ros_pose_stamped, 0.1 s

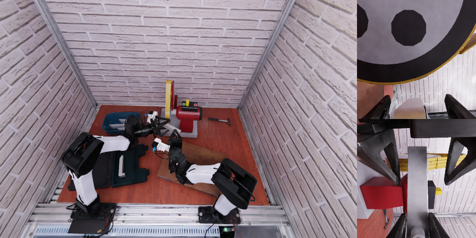R 334 -75 217, 100 3 -1, 1 -1 100, 27. L 383 -34 224, 30 -95 3, -5 1 100, 73. Camera -132 -80 887, 65 -1 -76, 2 -100 3
right_pose: {position: {x: 0.3341, y: -0.0755, z: 0.2168}, orientation: {x: 0.497, y: 0.507, z: 0.506, w: 0.490}}
right_gripper: {position: 0.0270}
left_pose: {position: {x: 0.3832, y: -0.0337, z: 0.2243}, orientation: {x: 0.691, y: 0.089, z: 0.126, w: 0.706}}
left_gripper: {position: 0.0726}

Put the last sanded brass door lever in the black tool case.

right_pose: {position: {x: 0.3057, y: -0.0868, z: 0.2158}, orientation: {x: 0.527, y: 0.500, z: 0.492, w: 0.480}}
right_gripper: {position: 0.0000}
left_pose: {position: {x: 0.3567, y: -0.0227, z: 0.2144}, orientation: {x: 0.698, y: 0.102, z: 0.102, w: 0.701}}
left_gripper: {position: 0.0823}
